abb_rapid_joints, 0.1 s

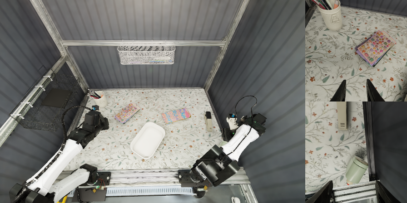R joints -56 74 69 -70 -9 -49, 170 -503 180, 28 -14 -95, -11 -99 11, 68. L joints -19 55 44 -32 -15 -20, 294 253 184, 76 1 -65, 10 -99 10, 29. Camera -126 -47 876, 64 -1 -77, -2 -100 0
T_ROB_R: MoveAbsJ [-55.5,73.5,69.1,-69.7,-8.5,-48.6], vmax, fine, tool0;
T_ROB_R: g_MoveTo 68.1;
T_ROB_L: MoveAbsJ [-18.7,54.8,44.5,-31.8,-14.9,-20.3], vmax, fine, tool0;
T_ROB_L: g_MoveTo 29.2;

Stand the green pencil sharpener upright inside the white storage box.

T_ROB_R: MoveAbsJ [-59.3,73.8,68.3,-73.9,-10.3,-48.2], vmax, fine, tool0;
T_ROB_R: g_MoveTo 73.7;
T_ROB_L: g_MoveTo 30.1;
